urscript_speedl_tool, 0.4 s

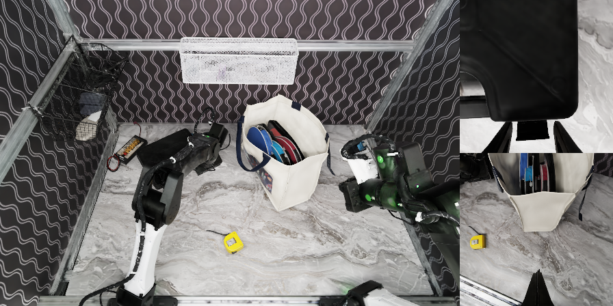R 283 561 341, -22 78 59, 94 0 35, 0. L -93 840 603, -18 91 37, 86 -3 51, 45. Camera 888, 1 78 62, 100 -1 0

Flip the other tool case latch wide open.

speedl(in_tool([0.001, 0.000, -0.001, 0.00, 0.01, 0.00]), a=5) # right
rq_move(253) # right
speedl(in_tool([0.000, 0.001, 0.000, -0.01, 0.00, 0.00]), a=5) # left
rq_move(130) # left
